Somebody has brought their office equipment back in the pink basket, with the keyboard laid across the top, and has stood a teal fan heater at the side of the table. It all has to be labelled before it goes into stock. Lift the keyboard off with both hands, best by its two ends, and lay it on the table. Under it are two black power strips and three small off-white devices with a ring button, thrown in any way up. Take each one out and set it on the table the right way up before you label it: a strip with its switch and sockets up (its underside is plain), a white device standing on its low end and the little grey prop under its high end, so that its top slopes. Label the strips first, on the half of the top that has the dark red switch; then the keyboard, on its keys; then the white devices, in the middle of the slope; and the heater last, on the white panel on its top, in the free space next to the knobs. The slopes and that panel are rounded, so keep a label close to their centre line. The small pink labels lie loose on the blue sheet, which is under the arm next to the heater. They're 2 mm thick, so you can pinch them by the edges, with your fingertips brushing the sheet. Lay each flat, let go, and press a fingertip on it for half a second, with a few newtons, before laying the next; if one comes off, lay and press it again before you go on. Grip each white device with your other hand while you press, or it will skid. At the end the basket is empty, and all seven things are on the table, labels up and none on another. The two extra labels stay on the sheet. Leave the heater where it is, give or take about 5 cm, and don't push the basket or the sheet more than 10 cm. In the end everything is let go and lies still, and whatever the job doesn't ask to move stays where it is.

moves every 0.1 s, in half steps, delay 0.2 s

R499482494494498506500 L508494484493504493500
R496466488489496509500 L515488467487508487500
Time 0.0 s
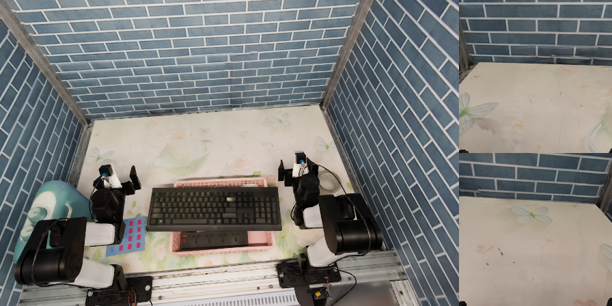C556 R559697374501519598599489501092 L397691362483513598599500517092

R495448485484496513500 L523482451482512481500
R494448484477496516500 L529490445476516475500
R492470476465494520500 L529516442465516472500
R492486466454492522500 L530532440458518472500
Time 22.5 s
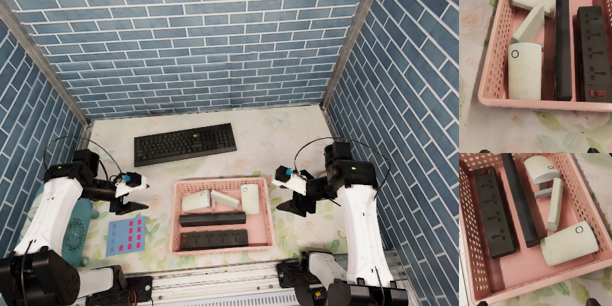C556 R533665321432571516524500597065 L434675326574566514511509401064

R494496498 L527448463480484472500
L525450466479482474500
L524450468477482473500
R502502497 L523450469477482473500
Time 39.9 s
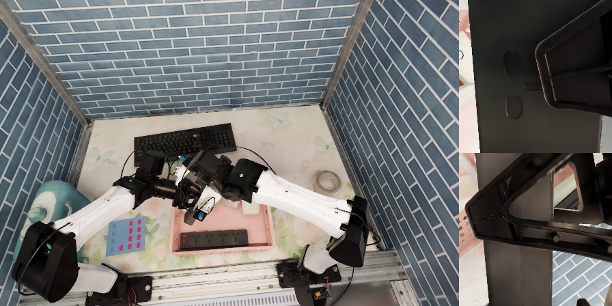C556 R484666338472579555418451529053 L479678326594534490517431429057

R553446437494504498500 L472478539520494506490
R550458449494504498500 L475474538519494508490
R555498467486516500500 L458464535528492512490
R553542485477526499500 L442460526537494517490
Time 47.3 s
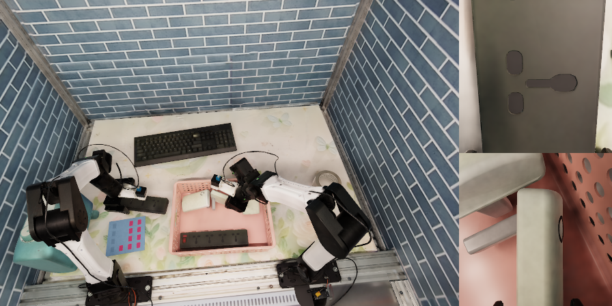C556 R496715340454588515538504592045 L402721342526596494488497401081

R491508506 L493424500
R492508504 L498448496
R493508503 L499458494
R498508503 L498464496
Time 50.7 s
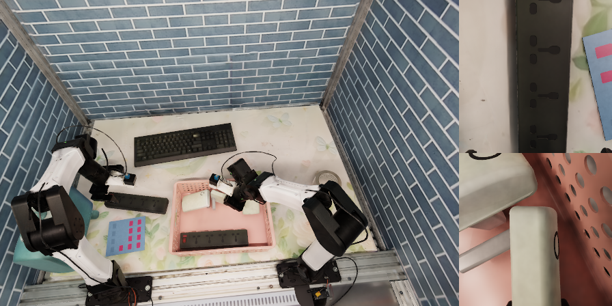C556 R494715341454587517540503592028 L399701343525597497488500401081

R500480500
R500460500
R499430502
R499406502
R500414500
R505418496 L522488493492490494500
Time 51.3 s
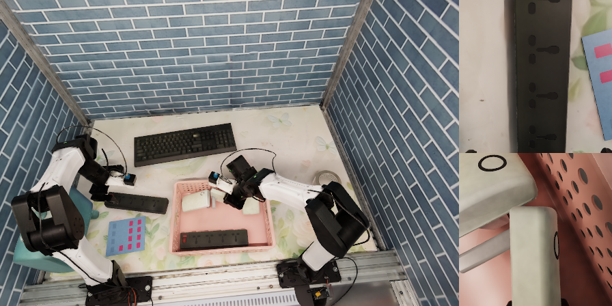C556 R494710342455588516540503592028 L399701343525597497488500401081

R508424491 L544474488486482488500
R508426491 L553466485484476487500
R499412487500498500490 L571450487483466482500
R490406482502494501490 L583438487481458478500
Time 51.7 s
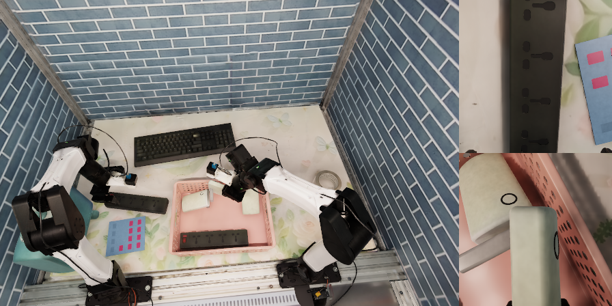C556 R493697343454587517540503592028 L401701341526596493492495400081

R489426481511484502490 L591430486479454477500
R494452484518474502490 L595428483478452476500
R504480486518476502490 L574442486481460478500
R501486491522470503490 L573442488481458478500
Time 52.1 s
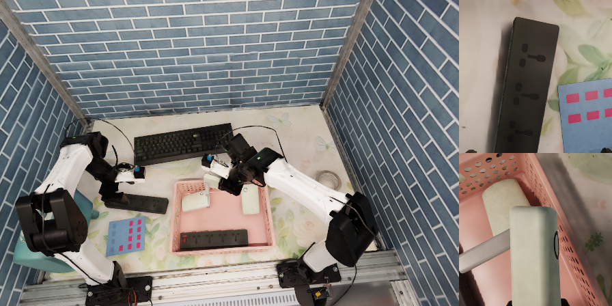C556 R491684342452586518535501594028 L412694339534594489507485401081

R496488492526464505490 L577440489479456477500
R492488494524468507490 L567446494484464480500
R486482496527466510490 L575442492484462477505
R483480496530462513490 L578438491482460476505
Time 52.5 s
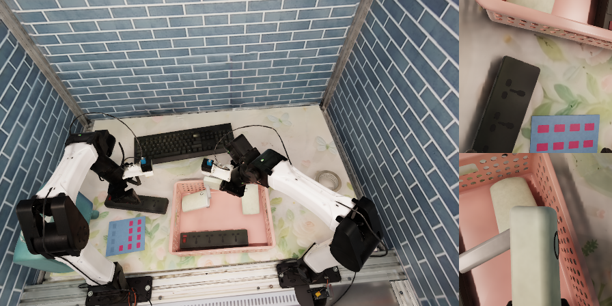C556 R491683340450585518523492597028 L422688336542589486523474406081

R485480497526466512490 L567444494485464478500
R483478496528464512490 L574440494484464477500
R482478498530462513490 L577436493482460476500
R485482497528468512490 L566444498485464478500
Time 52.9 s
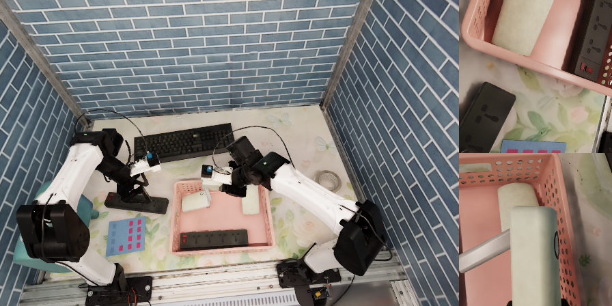C556 R490681339445582519507483598028 L432682333550585485535464414085

R485480497528466512490 L572440497484462477500
R485478497530462513490 L576436497482460476500
R484480499527466513490 L567444501485464478500
R485480497529464514490 L574440501487464477500
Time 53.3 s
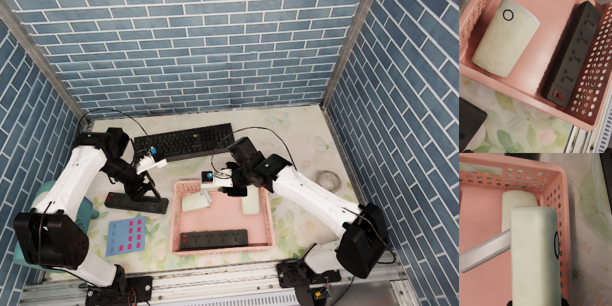C556 R489680338441579519495473596028 L440677331557581485544455422085

R483478496530464513490 L577438503485460476500
R485478497527468513490 L568446506488466478500
R487478498526470512490 L566450505488468478500
R489482498523472513490 L558456507488470478500
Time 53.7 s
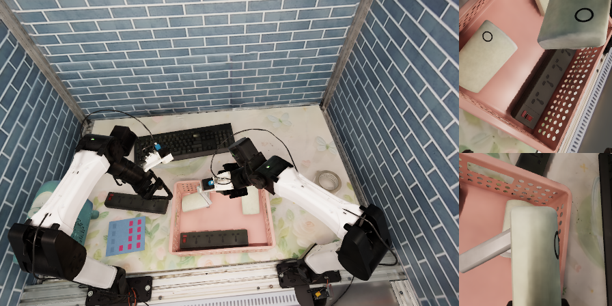C556 R487678337436575516478461589028 L451669328565575489554445437085

R491484499521474512490 L555460507488472478500
R493484500519476510490 L551462507492476480500
R494484501517482511490 L541466510495480482500
R492482497523474513490 L530472513498486484500
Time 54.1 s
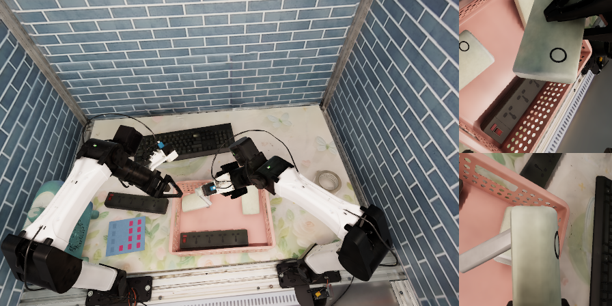C556 R485677336432572514467453582028 L458665326570571492559437449085

R489480498527466513490 L521478516502492487500
R492482497523470513490 L514484514504496491500
R489480498527466513490 L514484512507500490500
R486478496530462513490 L514486512507500490500
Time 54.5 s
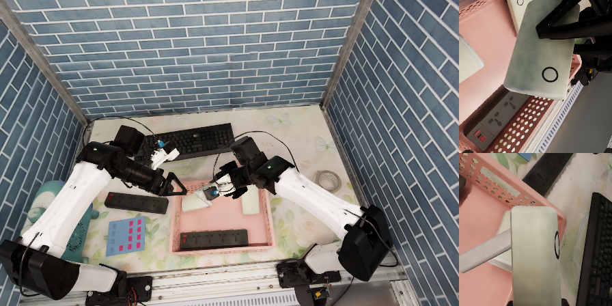C556 R484676336429569512460446575028 L460663326572569495560434456085

R488482497526468512490 L514486512507502490500
R488480497527466513490 L511488509506502492500
R487478498529462514490 L508490506504502493500
R487482501524470511490 L505494503
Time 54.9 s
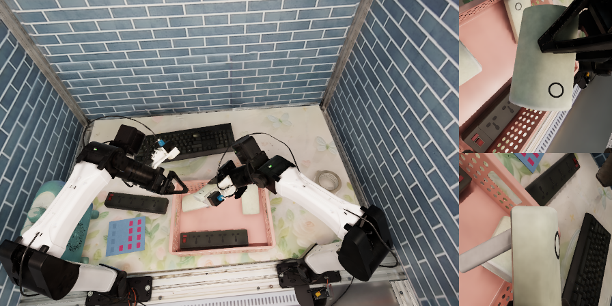C556 R483674335425566508450437559028 L461662327574567496559433456085

R489484502517480511490 L503496502
R491488506509488508490
R494488506506492509490
R493490507504496508490
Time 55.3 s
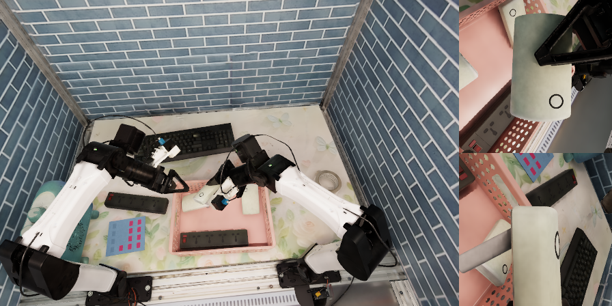C556 R482673334423563504445430546028 L462661327575566496557432454085

R494490508503498507490
R496492507
R497496505
R498496503
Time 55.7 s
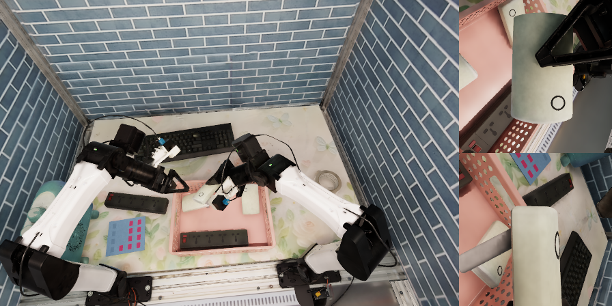C556 R482673334421562504446428544028 L462661327575566496557432454085

hold
hold
hold
hold
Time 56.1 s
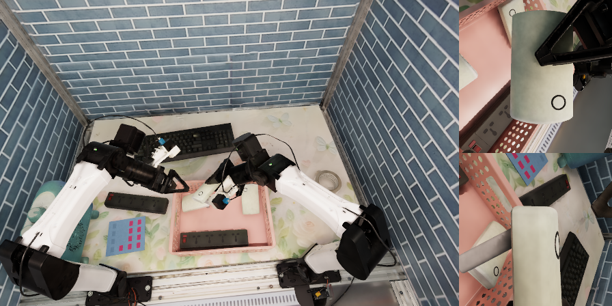C556 R481672335420561503447427544028 L462661327575566496557432454085

hold
L524518497499502497500
L545532494500502493500
L549538494500502493500
L547534502502498494500
L543524511504496493500
L537522513506496494500
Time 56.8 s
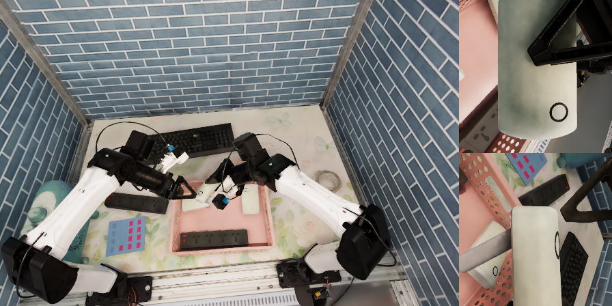C556 R481672335420560504447427543028 L467666324576565492555430454085

L524516514505494496500
L519514515506494499500
L516514513504494501500
L515518510504496501500
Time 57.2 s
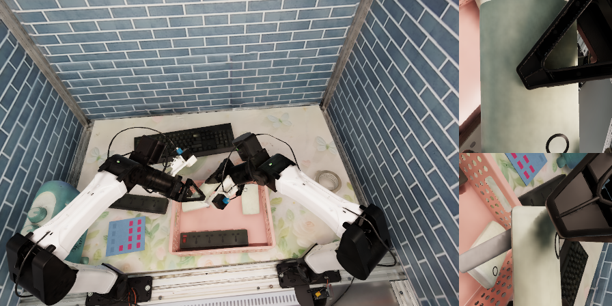C556 R481672335420560504447427543028 L474669324578562492553429454085

L513522509503496502500
L512522510505494503500
L512522510505494503500
L511522512505494503500
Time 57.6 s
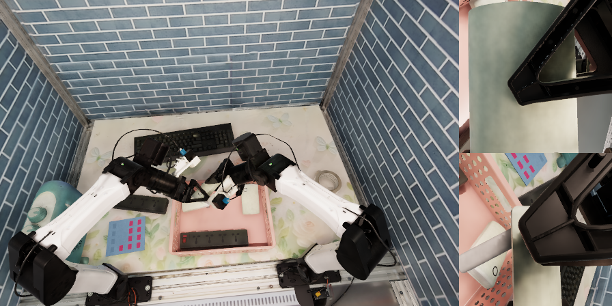C556 R481672335420560504447427543028 L476670324578562492552428454085

L506518513505494503500
L503514514505496503500
L498512513503496502500
L498512511502496504500
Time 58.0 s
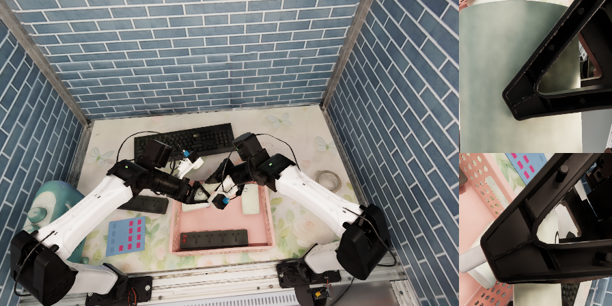C556 R481672335420560504447427543028 L478672324578562493552428454085

L498512511502496504500
L498514511502496504500
L498512511
L497512508
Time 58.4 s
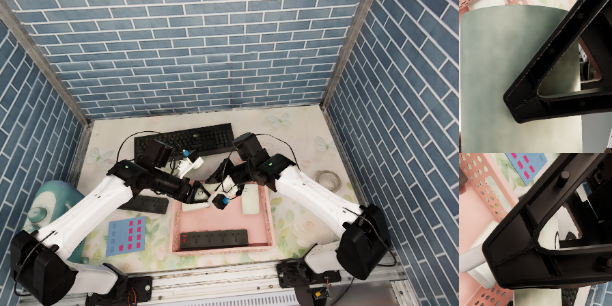C556 R481672335420560504447427544028 L479672324578562494553429454085

L498508506
L501506503
L500506500
L500504500
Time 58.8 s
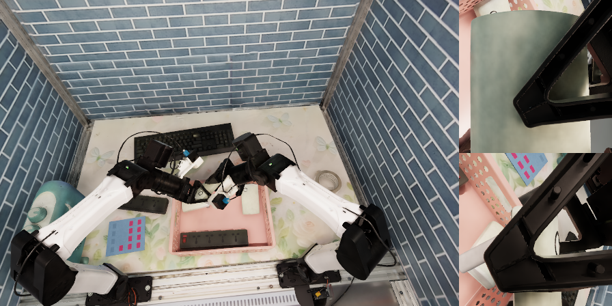C556 R481672335420561503447428544028 L478673325578563496554430453085

hold
hold
hold
hold
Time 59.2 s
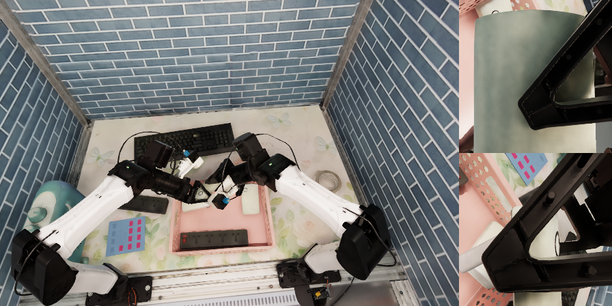C556 R481672335421561503447428544028 L478673325578563495554430454085

hold
L500498500500500500460
L500500500500500500460
L500500500500500500460
L501496498501502498460
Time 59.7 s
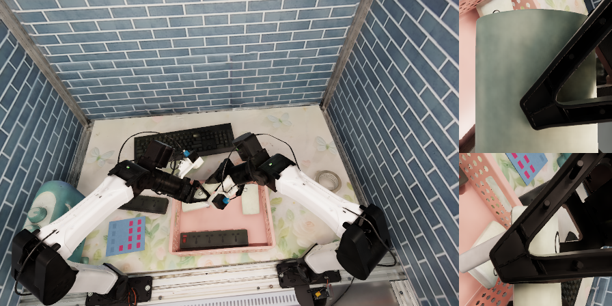C556 R481672335421561503447428544028 L478674326577563496555430454066

L501496498501502498460
L501496498501502498460
R502500501500500500526
R504498501500500500526
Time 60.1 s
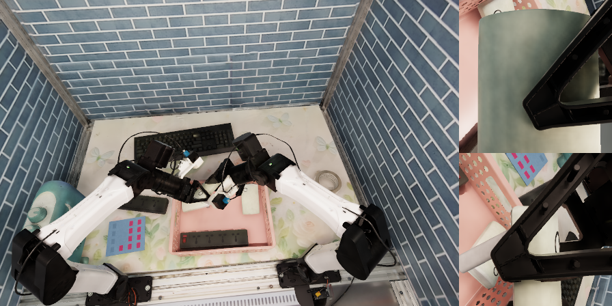C556 R482672335421561503447428544028 L478674326577563496555430454065

R527482499500500500523 L491504499
R548468496 L481512500
R572460490498500499500 L464522507494494501490
R582458477496498502500 L447526518492484502490
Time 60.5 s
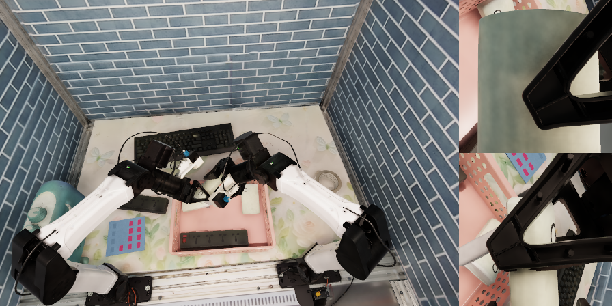C556 R483671336421561505447428545053 L478674326577564496555430454065

R559474469494494501500 L458514516494486501490
R529510467483502501506 L467504517492480502490
R503538471473512501506 L474492521488472504490
R492554473466524501506 L470492531483462508490
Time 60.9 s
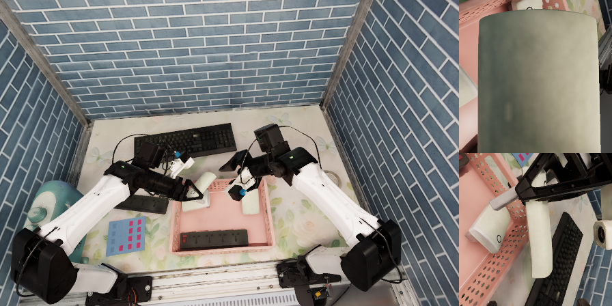C556 R494665339421560510450427547053 L471679329576565498560430461065

R485558478463532502500 L465492539481452511490
R483552489466538504505 L463488545482448512490
R485550497468542505500 L463484550482446512490
R484550502468544505505 L463480552482446512490
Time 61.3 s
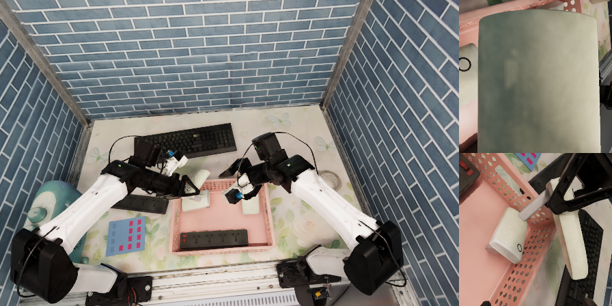C556 R494672335422562508456436563061 L467680332573568504567429479065

R483548503468544505500 L462480554482446512490
R483548503469544503505 L460486553481446514490
R483550503469544503500 L459494552477444516490
R483552503467544502500 L457496551477444516490
